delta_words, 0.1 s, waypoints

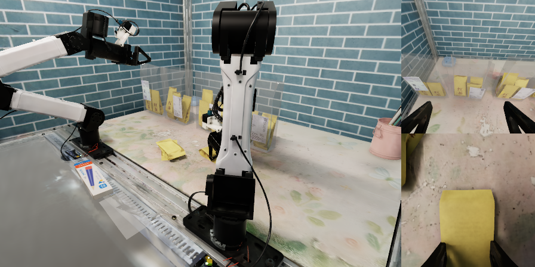R 57 361 686, -29 88 37, 78 0 62, 50. L -226 85 933, 66 27 70, 74 -4 -67, 92. Camera 377, 0 39 92, 100 0 0

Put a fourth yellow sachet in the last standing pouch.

R left 4 ccw 1 tipleft 1 close 11 L left 1 tipaway 0 open 1
